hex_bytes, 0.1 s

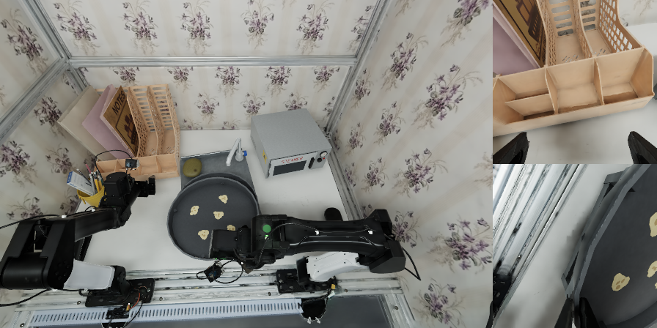R -4 661 212, -20 94 29, -56 -35 75, 5. L -398 738 511, -7 45 89, 99 10 3, 88. Camera 844, 2 78 62, 100 -2 0

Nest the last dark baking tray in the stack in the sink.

8027FC80B7F67FB804FFF800800800800800800000
